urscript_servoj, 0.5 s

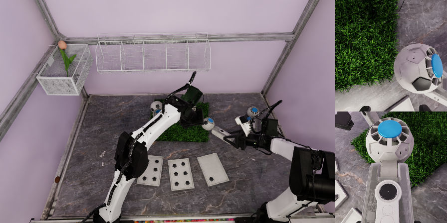R joints -11 94 46 -8 -62 -25, 359 -226 105, 44 81 -39, 70 -58 -42, 47. L joints -41 130 127 -56 9 -39, 411 -81 155, 28 -45 -85, -14 -89 43, 44. Camera -120 67 878, 64 -1 -77, -2 -100 -1
servoj([-0.1865, 1.6373, 0.8081, -0.1417, -1.0738, -0.4410]) # right
rq_move(128) # right
servoj([-0.7164, 2.2675, 2.2195, -0.9830, 0.1569, -0.6781]) # left
rq_move(136) # left

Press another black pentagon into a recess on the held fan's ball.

servoj([-0.1833, 1.6343, 0.8047, -0.1486, -1.0512, -0.4287]) # right
rq_move(251) # right
servoj([-0.6986, 2.0895, 2.1049, -1.1605, 0.1753, -0.6741]) # left
